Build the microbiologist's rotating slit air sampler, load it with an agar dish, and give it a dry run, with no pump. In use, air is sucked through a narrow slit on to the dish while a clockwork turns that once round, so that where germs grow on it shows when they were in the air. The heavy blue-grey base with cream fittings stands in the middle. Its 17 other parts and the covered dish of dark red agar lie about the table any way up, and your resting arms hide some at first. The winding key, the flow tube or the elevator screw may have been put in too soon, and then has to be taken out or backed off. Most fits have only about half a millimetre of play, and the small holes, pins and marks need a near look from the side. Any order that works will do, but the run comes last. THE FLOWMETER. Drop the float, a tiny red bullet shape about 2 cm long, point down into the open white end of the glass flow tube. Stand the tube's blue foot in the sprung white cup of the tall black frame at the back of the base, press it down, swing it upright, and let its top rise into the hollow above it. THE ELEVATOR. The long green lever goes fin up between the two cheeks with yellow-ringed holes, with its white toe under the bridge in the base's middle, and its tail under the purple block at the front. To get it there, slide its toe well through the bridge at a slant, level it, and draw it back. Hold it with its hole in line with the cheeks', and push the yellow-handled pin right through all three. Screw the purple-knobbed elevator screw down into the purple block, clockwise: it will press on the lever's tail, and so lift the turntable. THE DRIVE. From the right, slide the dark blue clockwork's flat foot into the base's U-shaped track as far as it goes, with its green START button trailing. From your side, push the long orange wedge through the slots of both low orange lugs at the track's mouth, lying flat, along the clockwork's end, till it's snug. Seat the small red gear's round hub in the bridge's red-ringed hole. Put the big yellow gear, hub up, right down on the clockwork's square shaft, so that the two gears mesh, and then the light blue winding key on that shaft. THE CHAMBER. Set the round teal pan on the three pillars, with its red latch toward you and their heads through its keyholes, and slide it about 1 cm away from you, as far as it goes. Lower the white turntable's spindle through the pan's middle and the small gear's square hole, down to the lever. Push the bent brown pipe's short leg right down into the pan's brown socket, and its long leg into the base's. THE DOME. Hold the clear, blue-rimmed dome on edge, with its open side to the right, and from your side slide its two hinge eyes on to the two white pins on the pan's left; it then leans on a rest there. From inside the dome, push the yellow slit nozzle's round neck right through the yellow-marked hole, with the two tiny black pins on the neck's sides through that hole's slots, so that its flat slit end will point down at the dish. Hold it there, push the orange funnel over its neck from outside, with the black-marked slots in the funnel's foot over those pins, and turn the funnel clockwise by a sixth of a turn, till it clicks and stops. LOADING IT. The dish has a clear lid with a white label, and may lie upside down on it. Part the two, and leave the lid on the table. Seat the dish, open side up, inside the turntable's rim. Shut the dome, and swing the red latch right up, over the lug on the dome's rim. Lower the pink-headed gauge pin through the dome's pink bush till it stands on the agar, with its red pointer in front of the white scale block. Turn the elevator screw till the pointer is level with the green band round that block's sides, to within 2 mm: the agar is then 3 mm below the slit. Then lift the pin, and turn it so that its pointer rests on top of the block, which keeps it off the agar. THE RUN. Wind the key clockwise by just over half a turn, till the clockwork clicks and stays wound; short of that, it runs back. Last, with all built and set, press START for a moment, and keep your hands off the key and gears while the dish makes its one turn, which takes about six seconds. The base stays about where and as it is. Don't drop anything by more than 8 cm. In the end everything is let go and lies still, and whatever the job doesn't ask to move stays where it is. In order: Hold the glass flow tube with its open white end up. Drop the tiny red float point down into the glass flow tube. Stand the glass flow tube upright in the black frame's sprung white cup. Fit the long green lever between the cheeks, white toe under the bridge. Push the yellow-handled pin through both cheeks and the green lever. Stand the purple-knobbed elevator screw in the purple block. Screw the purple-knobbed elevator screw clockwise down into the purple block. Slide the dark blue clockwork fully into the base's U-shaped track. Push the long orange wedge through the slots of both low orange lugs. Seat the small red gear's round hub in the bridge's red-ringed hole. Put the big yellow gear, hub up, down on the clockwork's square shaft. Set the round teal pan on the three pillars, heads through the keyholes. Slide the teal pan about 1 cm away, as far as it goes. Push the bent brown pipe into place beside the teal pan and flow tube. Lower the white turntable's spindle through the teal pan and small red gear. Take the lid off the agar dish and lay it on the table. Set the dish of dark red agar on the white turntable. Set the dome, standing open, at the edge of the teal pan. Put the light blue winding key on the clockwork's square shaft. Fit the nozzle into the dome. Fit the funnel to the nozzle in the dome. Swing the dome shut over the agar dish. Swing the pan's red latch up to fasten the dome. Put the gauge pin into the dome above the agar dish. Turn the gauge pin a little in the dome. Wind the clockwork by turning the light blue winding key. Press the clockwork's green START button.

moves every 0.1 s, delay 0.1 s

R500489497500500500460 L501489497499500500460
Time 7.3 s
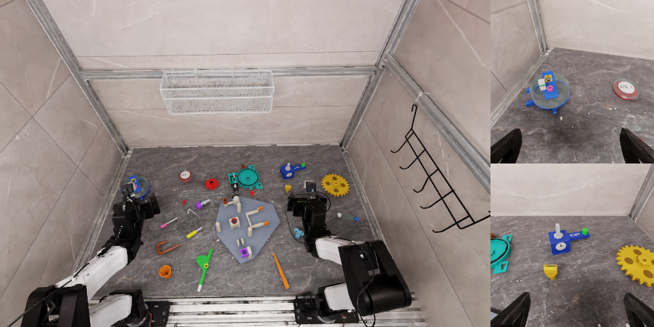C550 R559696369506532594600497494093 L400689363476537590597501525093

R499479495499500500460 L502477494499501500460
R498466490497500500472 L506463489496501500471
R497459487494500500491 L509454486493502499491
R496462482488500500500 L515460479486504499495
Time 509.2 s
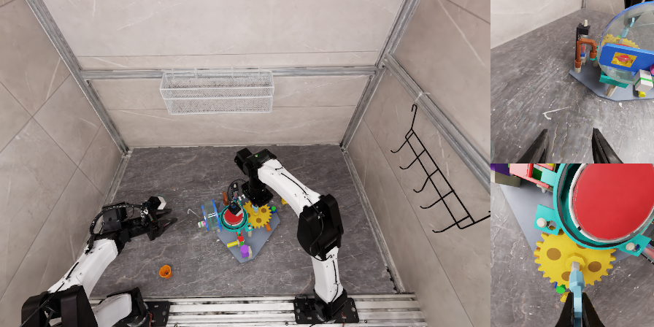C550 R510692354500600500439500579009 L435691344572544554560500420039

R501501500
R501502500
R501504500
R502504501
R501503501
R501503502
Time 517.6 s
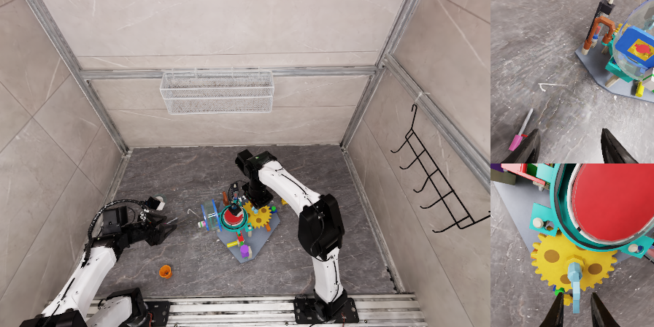C550 R510693355498600501439498579027 L432695337558561553577478441057

R499463509513533530500 L487512466460464504500
R509477507513537532500 L486507468462463505500
R515494509510538531500 L486506467462463505500
R513501516510538532500 L488506465462464505500
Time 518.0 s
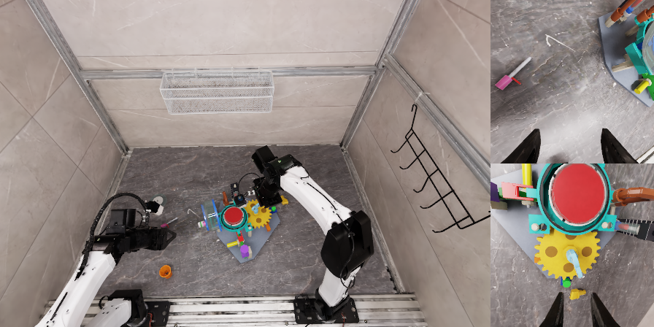C550 R515684352477596515469478592027 L431698328542581541591465477057

R511501522512539533511 L488506465462464505500
R512498525515539533511 L489506464462465505500
R513494527517539534506 L490505464462466505500
R515491530518539534500 L491503465463467505500
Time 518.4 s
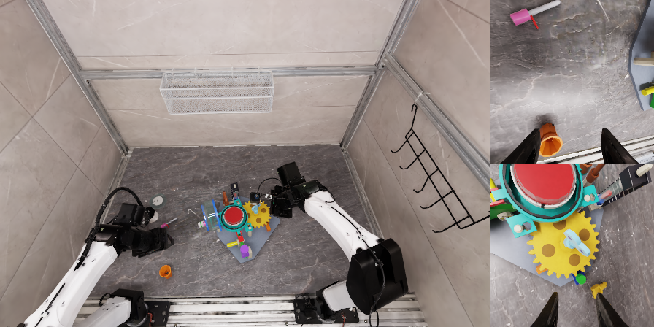C550 R524689351463587534514470594037 L430699319530593520592466519057

R517490531519540535500 L491503465463467505500
R520488532520540535500 L492502465463468505500
R521491529520539533500 L492504475468471504500
R523493528519538531500 L494505485474474504500
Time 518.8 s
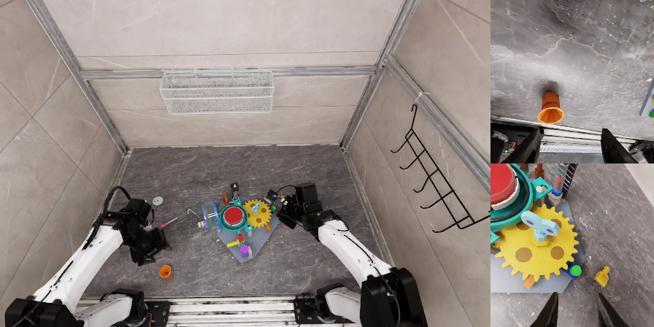C550 R532695353459571558558471576038 L429701311526596494581481555057

R523492527519535528500 L496511484480483504500
R522489527519533526500 L500515478484491503500
R519486527518528522500 L501512479489496502500
R516487525517525520500 L500508483492498502500
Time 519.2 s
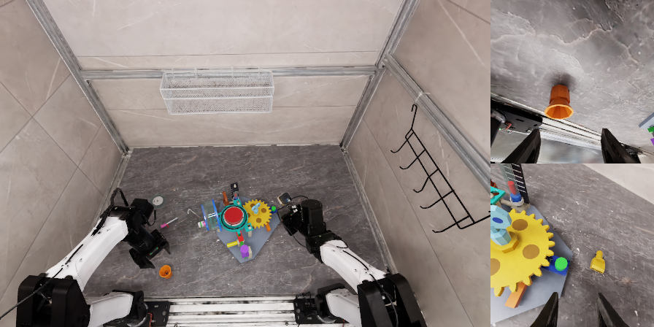C550 R539701354467557575584482551038 L428705308526595481571495570057

R514491523514521516500 L500503491495498502500
R513496519512519513500 L500501493496499501500
R511493519512516512500 L500501492496500501500
R510490519512515511500 L499501492496500501500
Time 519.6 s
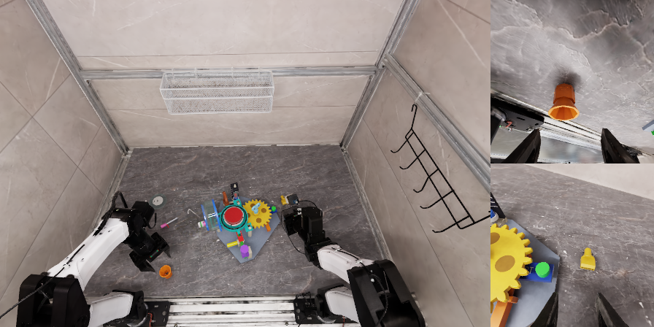C550 R543705356474549583594492534038 L428706307526594479570496571057

R507490519512513509500 L499501492496500501500
R506492519511511508500 L499501493496500501500
R504497517509509506500 L499500494497500501500
R503499515507507505500 L499500495
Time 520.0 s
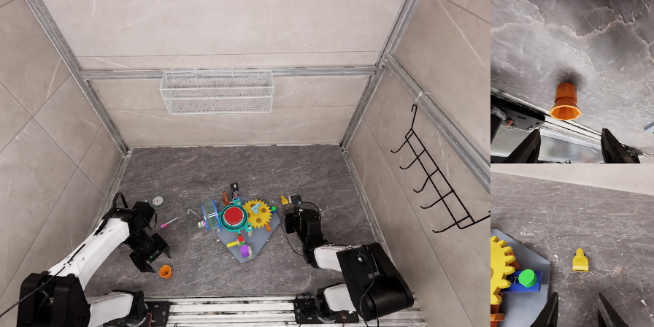C550 R545708359480546587597497524038 L428706306526594478570498572057

R502498514507506504500 L499500497
R501496513508505503500 L499500498
R501497513507504502500
R501497512507504502500
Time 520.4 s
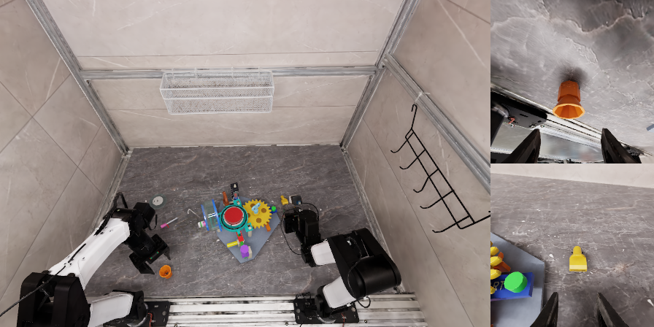C550 R545712361482545587598499521038 L428706305525594476570500572057

R501497512506503501500
R501497512506503501500
R501496512506503501500
R501496512506503501500
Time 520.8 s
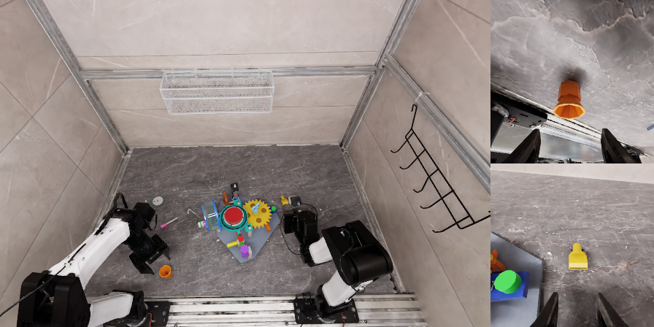C550 R545715361482546587598500520038 L428706304525594476570500572057

R501496512506503501500
R501496512506503501500
R501493512506503501500
R501490512506503501500
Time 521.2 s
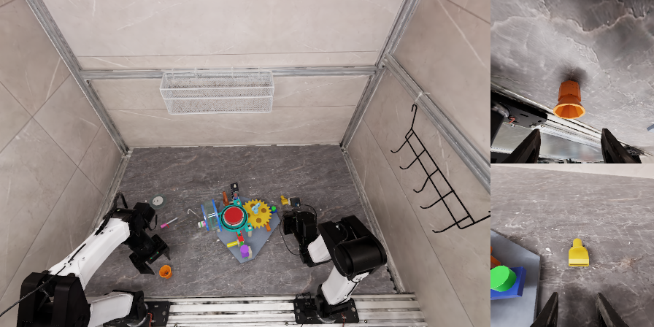C550 R545718361482547586598500520038 L428706304525594476570500572057

R501488512507503501500
R501488512507503501500
R501488512507503501500
R501489512506503501500
R501490510506503501500
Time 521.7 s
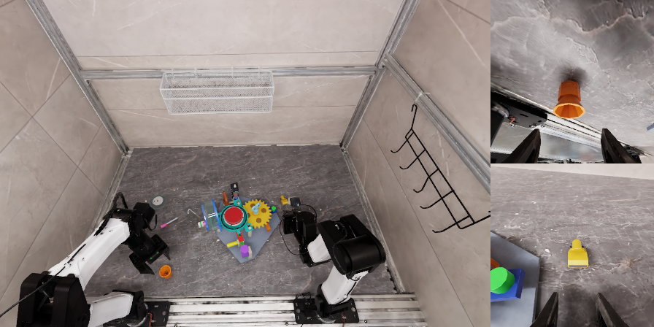C550 R545717362483546587598499519038 L428706304525594476570499572057

R500493507504502501500
R500496503
R499498502
hold
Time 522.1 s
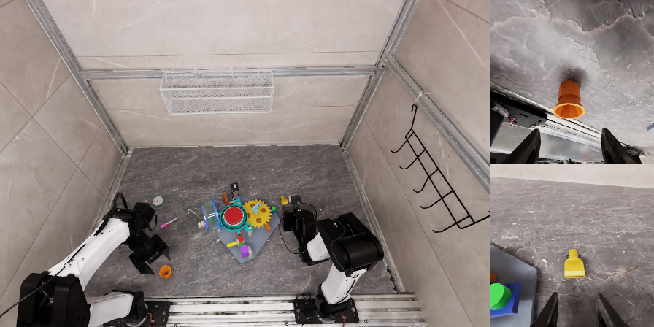C550 R546715364485542589599499517038 L428706304525594476570499572057

hold
hold
R500502499
R500502499
R500502499
R500502499
R500502499
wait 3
R499504504501499500500 L502506498
R498507508502498501500 L503513496
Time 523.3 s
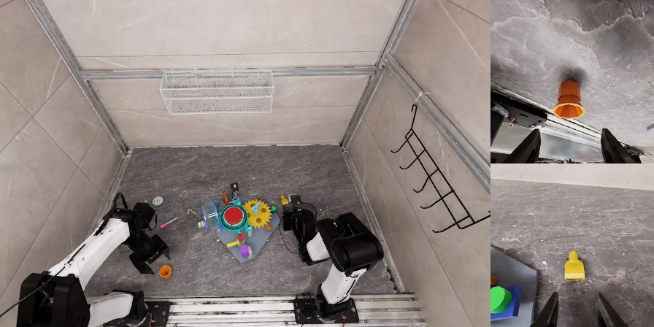C550 R546715364485542590599499517038 L428707304525594476570500572057

R497507514503497501500 L504517495
R496500517505497501500 L504516499
R497493518507498502500 L504513503
R497493515506498501500 L504511505503498500500
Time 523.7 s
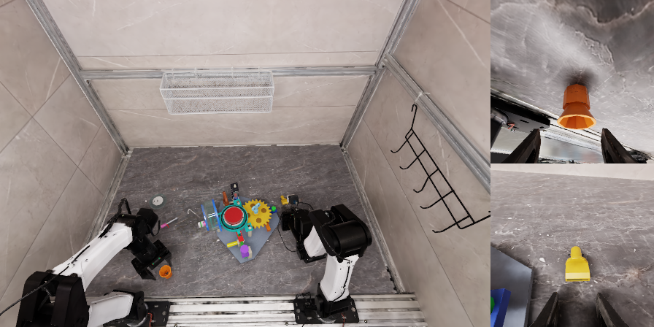C550 R545720367483543589598500519038 L429711301524593474571502571057

R499495511505498500500 L504509504
R499497510504499500500 L504508504
R500497510503499500500 L503508503
R499498511 L503508503
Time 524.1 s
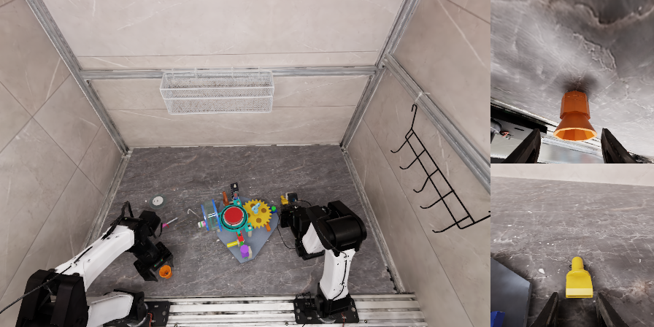C550 R544720371482541590598501519038 L429714301524594475570501571057

R500497509 L503507503
R501499505 L503504504
R501499502 L502502504
R502499501 L502501503
